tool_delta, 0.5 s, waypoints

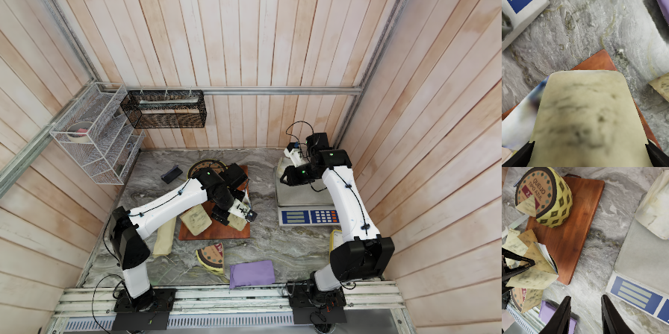R 130 625 452, -48 82 32, 86 35 37, 27. L -66 722 374, 20 97 12, -49 20 -85, 86. Camera 890, 0 77 63, 100 0 0

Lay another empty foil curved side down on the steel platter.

R518414537554494481499 L478490467517506546498
